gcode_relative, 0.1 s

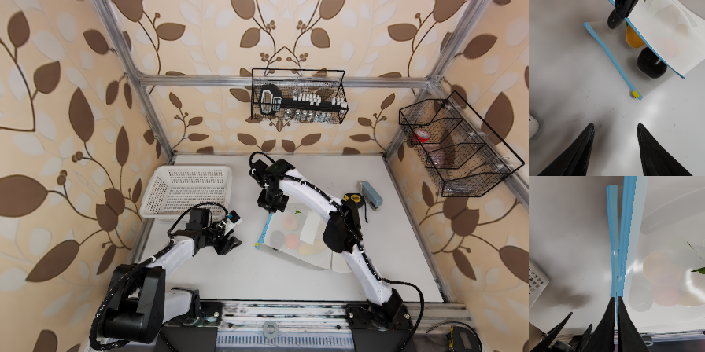R 338 43 107, 2 6 -100, -34 -94 -7, 3. L 244 181 69, 34 -61 -71, -81 -57 11, 55. Camera -123 62 889, 63 1 -78, 1 -100 0

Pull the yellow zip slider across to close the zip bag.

T1 G91 G1 X0.4 Y0.3 Z-0.3 A-0.2 B0.2 C0.0 S0.0
T2 G91 G1 X0.0 Y0.0 Z0.0 A0.0 B0.0 C0.0 S56.0
